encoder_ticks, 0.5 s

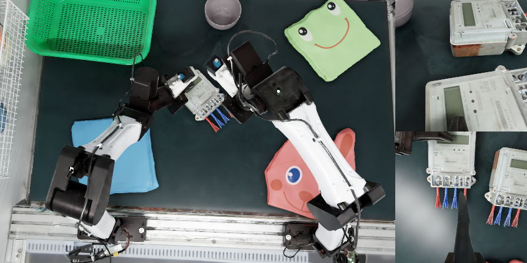R joints 36 122 131 -86 -1 -10, 355 -29 217, 17 16 -97, 74 -67 2, 18. L joints -16 112 56 15 31 26, 429 97 63, 48 -67 -56, -82 -58 -2, 0. Camera 175 59 940, 13 1 -99, 4 -100 0
2462,3436,3544,1070,2032,1929,18,1870,3319,2680,2221,2399,2340,0

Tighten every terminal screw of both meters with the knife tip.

2481,3443,3574,1085,2031,1387,0,1870,3321,2677,2202,2391,2338,0
